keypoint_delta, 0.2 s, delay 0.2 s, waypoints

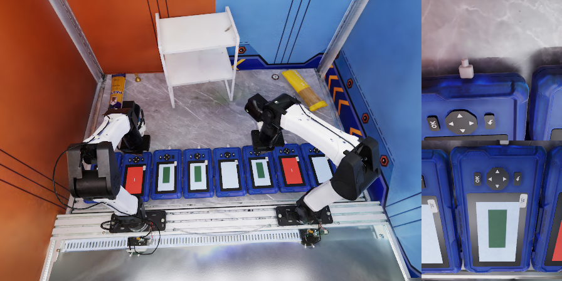R 190 758 393, 1 100 -2, 100 -1 5, 0. L -278 841 422, -1 100 -1, 100 1 0, 0. Camera 912, 0 87 50, 100 0 0

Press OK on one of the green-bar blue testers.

R501499500498500501498501500 L569488510502500501502500499
